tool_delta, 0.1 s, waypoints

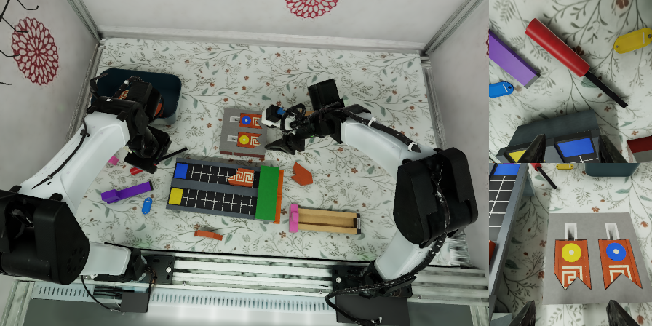R 86 712 333, -76 64 8, 10 0 99, 64. L -216 700 256, 2 100 0, 40 -1 92, 46. Camera 800, 2 94 34, 100 -2 0

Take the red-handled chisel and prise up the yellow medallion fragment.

R500500500499500500499 L510499514499496479499
